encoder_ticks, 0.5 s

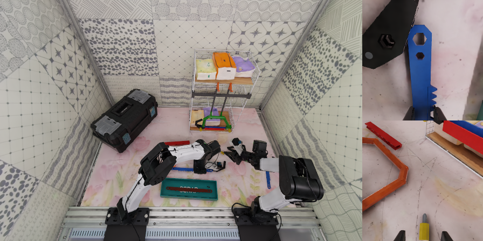R joints -8 91 27 17 -48 -39, 327 -224 65, 56 68 -49, 77 -64 -1, 37. L joints -58 127 95 -57 -1 36, 228 -48 21, 1 -1 -100, -100 6 -1, 21. Camera -119 62 894, 63 -1 -78, 0 -100 1
1957,3084,2360,2240,1498,1603,37,1392,3489,3128,1399,2033,2460,21

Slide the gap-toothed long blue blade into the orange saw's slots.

1957,3084,2360,2240,1498,1603,38,1410,3512,3160,1377,2032,2480,0
